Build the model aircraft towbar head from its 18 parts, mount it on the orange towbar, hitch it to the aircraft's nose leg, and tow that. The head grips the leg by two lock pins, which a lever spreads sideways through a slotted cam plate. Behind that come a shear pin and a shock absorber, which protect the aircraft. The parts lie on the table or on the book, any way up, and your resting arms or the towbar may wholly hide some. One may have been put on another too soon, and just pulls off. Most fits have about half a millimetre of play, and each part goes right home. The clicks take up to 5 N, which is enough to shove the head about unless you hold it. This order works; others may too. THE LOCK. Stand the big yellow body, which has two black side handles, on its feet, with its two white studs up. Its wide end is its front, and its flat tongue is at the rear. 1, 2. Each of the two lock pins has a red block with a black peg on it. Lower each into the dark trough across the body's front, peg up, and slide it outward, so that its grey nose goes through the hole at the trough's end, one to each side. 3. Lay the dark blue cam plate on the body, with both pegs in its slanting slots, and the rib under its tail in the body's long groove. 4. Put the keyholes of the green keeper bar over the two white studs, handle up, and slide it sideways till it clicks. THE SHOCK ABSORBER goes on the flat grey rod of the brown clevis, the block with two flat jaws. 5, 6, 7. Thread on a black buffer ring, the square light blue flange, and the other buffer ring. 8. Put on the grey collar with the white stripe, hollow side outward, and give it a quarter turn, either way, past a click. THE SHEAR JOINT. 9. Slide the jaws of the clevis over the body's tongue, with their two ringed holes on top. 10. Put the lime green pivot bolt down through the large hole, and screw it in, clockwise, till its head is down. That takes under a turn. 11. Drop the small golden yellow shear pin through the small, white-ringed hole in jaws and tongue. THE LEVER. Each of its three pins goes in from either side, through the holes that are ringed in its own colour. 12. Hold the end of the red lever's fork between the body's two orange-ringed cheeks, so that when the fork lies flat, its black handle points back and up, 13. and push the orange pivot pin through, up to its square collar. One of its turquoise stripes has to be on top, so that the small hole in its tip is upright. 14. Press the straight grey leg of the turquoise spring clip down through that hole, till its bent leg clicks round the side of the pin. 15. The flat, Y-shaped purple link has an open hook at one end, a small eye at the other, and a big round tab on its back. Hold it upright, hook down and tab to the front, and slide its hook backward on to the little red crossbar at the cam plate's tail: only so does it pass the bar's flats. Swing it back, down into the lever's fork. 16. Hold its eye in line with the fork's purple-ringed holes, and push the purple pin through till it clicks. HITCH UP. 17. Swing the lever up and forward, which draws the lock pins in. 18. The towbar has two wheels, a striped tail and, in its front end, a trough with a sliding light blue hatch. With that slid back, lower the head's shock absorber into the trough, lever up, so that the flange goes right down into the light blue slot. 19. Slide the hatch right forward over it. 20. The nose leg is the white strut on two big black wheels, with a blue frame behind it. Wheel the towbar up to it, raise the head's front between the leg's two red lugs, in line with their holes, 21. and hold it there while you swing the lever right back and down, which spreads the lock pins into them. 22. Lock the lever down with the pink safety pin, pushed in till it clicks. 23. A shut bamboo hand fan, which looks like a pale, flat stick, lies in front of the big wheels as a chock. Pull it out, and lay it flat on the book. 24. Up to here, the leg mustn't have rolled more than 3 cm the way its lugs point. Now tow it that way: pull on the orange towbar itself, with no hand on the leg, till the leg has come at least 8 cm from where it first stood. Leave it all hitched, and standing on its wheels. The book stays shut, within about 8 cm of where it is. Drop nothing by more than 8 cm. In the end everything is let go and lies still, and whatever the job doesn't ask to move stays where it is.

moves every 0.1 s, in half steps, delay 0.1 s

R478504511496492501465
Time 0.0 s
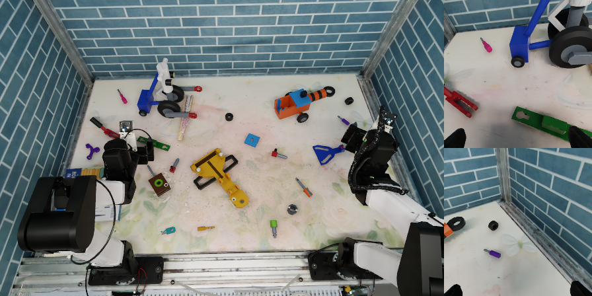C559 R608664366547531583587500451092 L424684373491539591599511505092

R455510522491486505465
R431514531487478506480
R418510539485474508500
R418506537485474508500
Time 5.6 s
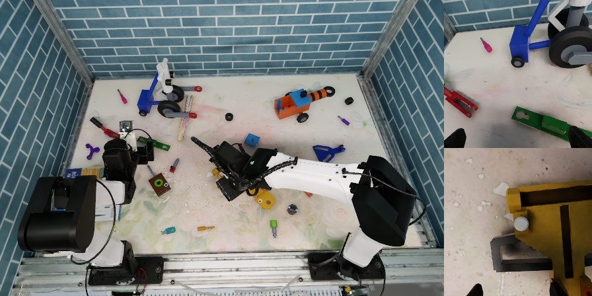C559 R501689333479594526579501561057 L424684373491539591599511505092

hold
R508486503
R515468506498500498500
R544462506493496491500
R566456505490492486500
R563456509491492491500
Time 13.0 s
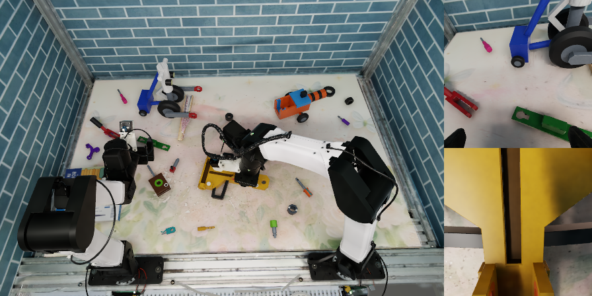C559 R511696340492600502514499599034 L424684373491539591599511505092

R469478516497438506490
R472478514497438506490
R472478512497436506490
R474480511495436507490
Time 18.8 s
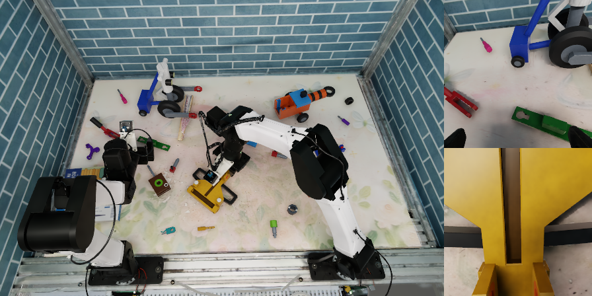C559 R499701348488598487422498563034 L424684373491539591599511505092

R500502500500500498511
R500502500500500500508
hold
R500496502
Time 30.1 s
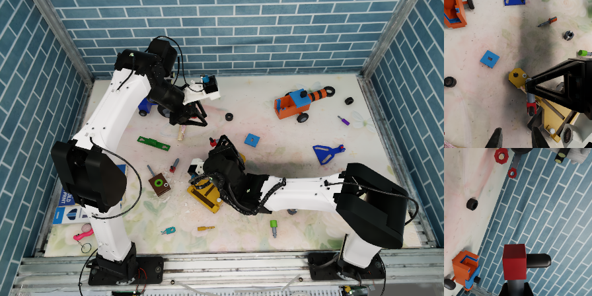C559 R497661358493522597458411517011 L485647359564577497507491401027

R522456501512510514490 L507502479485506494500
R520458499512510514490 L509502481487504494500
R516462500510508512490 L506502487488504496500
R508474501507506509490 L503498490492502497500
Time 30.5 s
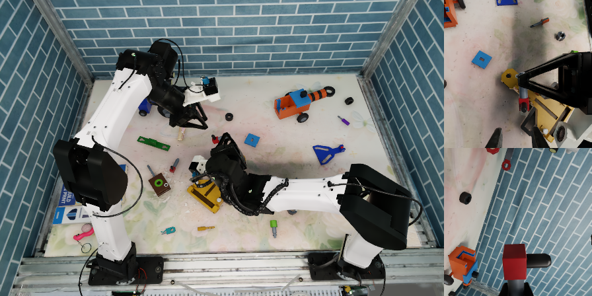C559 R499657358495518598462409515011 L486647358565575492505486401027

R504490501503502505490 L503498494
hold
hold
hold
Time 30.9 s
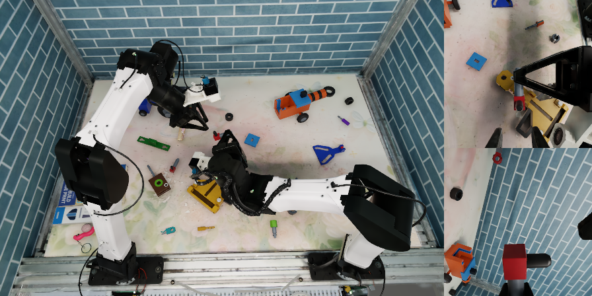C559 R500655358496516599464408514011 L486647357566574490504484401027

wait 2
L506514497500498502500
L513524492500496502500
L513524492
L515514494
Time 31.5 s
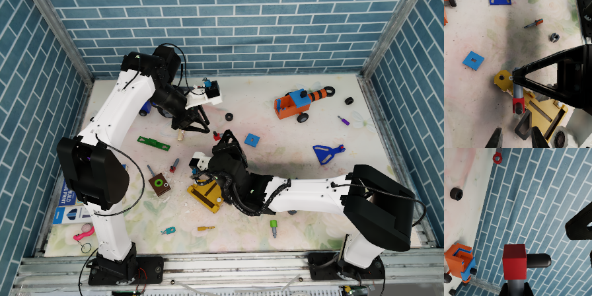C559 R500655358496516599464408514011 L488652355565575487504480402027

L514500502508494499500
L510496501508496499500
L508498501508496499500
L508498501508496501500
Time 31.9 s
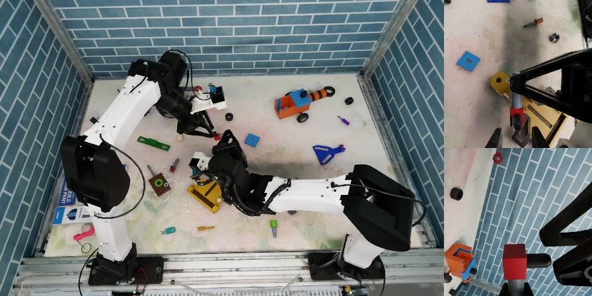C559 R500655358496516599464408514011 L490653356566574488504481402027

L506500499506496501500
L508498497508496501500
L508500499508496501500
L504496499508496501500
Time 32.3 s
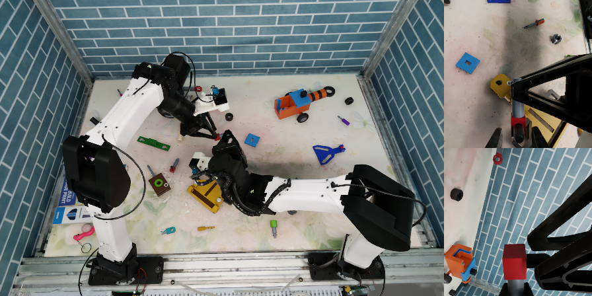C559 R499655358496516599464408514011 L492656355566574488504480402027

L500492502508496501500
L496490501508496501500
L494488501508498501500
L494488499506498501500
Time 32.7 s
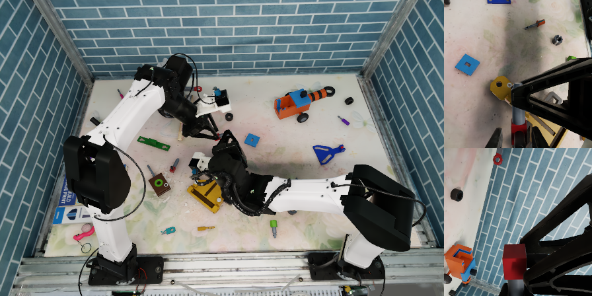C559 R499655358496516599464408514011 L493656355566574488504481402027

L494488499506498503500
L494490499506498503500
L494494501
hold
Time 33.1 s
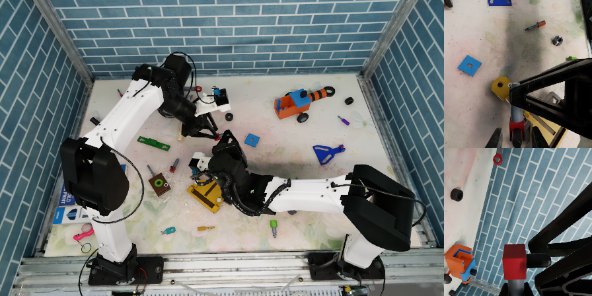C559 R499655358496516599464408514011 L492654355566574491505484401027

L498506502
L500506502
L500504500
hold
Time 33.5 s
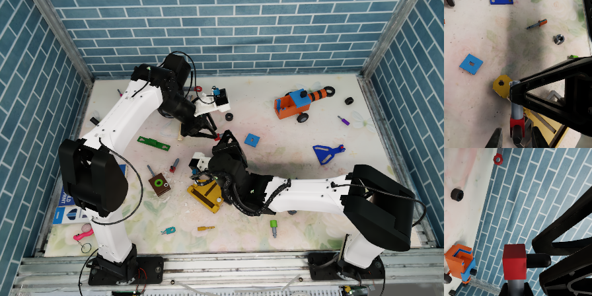C559 R499655358496516599464408514011 L492654355566575491505484401027

hold
L502502500498500500473
L502502500498500500473
L502502500500500500490
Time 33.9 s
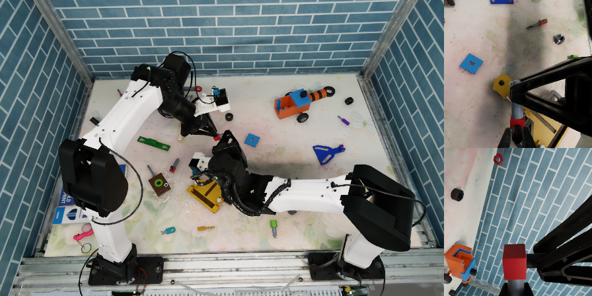C559 R499655358496516599464408514011 L492654355566575491506484401008

L502502500498500500493
L502502500500500500493
L502502500500500500493
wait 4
R500500500500500500522
R500498500500500500522
R500498500500500500518
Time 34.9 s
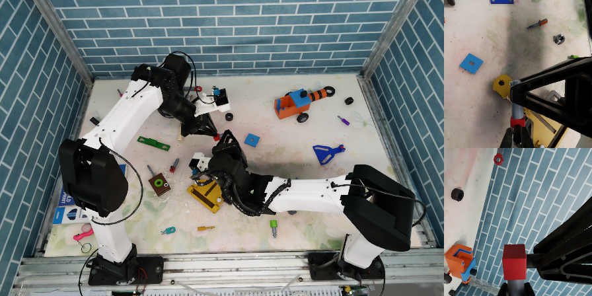C559 R499655358496516599464408514031 L493654355566575491505484401008

hold
L496500501
L496500501
R499498478 L496500501
R498496455
R522496459486498496500
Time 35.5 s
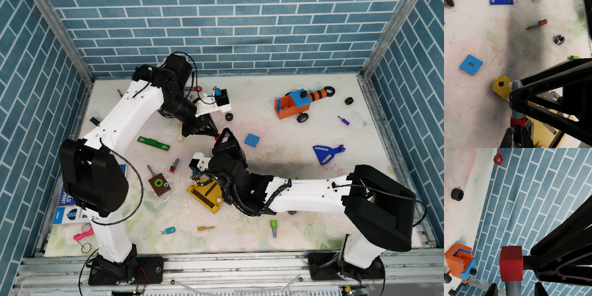C559 R499655356495517598463408513031 L493654355566575491505484401008

R548502474475500490500
R575512496463502487500
R586526506456502484500
R587536500450502485500
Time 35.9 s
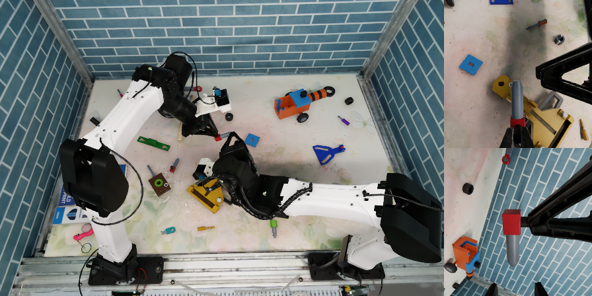C559 R509653353496531595459413527031 L493654355566575491505484401008

R585540488445500486500
R585538472445502490500 L499508506502504502493
R586536464447504492500 L499516510503508505493
R563532466458504494500 L500518512503508505493
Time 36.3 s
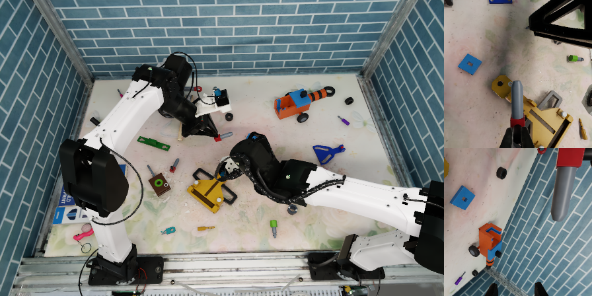C559 R521655351498550587457422544031 L492655355565575490504483401008

R562530462458508494500 L499530494507518511493
R567528457458510496500 L496538471510526516493
R560520462464510497500 L495534467510524514493
R567514455464512499500 L493544452508530517493
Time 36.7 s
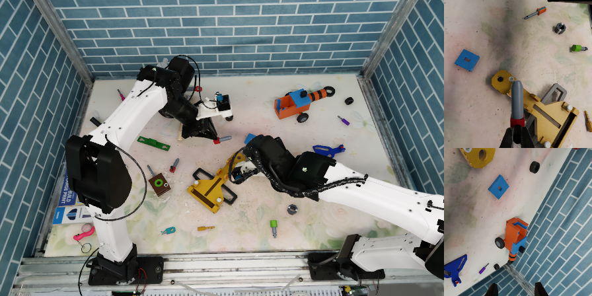C559 R532658345503566575457433561031 L492662352558580485495485401008

R568512447462514499500 L489540448512532518493
R559512452466512499500 L488528454512530514493
R557512452468512498500 L485528447514534514492
R553512453468512498500 L480528443516538514493
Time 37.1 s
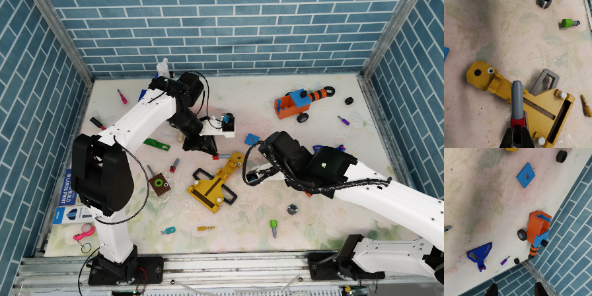C559 R540659340506575566461441570031 L491669345550584479483485402008

R537510465476510499500 L475532434516544516493
R521506477484508500500 L473536432516548518492
R510504487490504499500 L469534435514550516492
R505502493492504499500 L466534439514548516492
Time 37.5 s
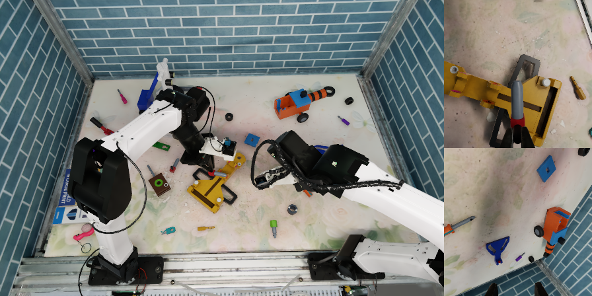C559 R545660336509580560462447576031 L487677333534589471461486409008

R503500496494504499500 L472520458510536512492
L475516464511532510492
L476514468509530507492
R502506500 L475516464507528509493
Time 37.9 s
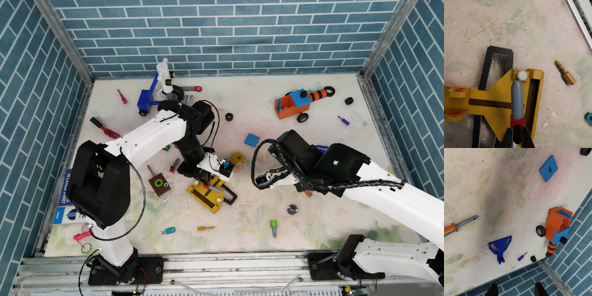C559 R545659335509581558464448577031 L483682327524592468448485416008

R502506500 L480512471507524507493
L486510484508518503493
L491510491506512501493
L493512495506508501493
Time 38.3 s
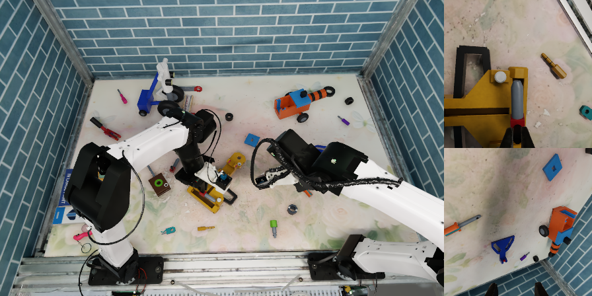C559 R545660335510581557464449578031 L481685324520593468441485420008

L495512495504506501493
L495512495504506501493
L497514495504506501493
L497512494
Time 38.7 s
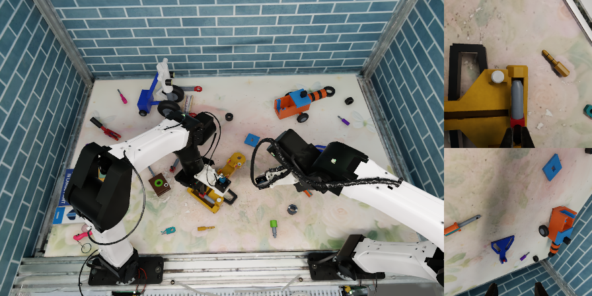C559 R545660335510581557464449578031 L481687324519593468440486421008

L497508494
L497502495
L497500495
L497500494
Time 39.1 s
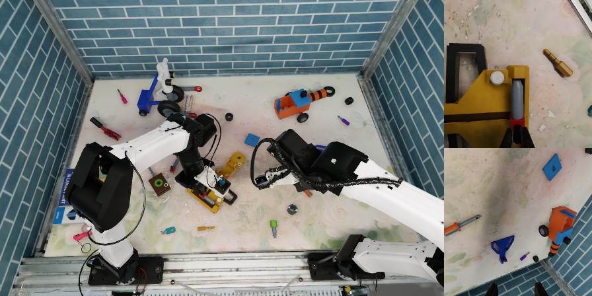C559 R545660335510581557464449578031 L481688324519593469439486422008

L497500494
L499498496
L498496498
L500494500
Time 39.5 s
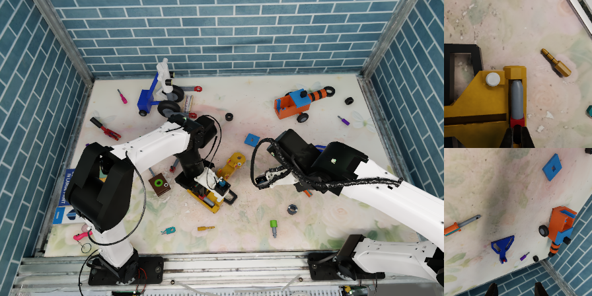C559 R545660335510581557464449578031 L481688323518593469439486422008

L500496500
hold
hold
hold
